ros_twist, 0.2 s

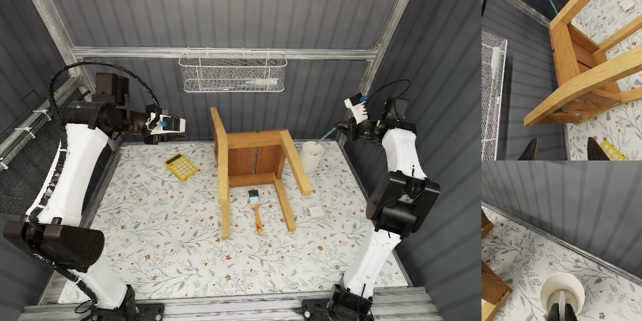R 540 -392 290, 75 51 -43, 56 -83 0, 6. L 391 147 395, 43 -76 -49, -68 8 -73, 38. Camera -121 -5 805, 68 -3 -73, -2 -100 2

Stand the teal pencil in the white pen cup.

right_twist: {linear: {x: 0.023, y: 0.011, z: -0.119}, angular: {x: -0.04, y: 0.11, z: -0.01}}
right_gripper: {position: 0.000}
left_twist: {linear: {x: 0.000, y: 0.000, z: 0.000}, angular: {x: 0.00, y: 0.00, z: 0.00}}
left_gripper: {position: 0.038}
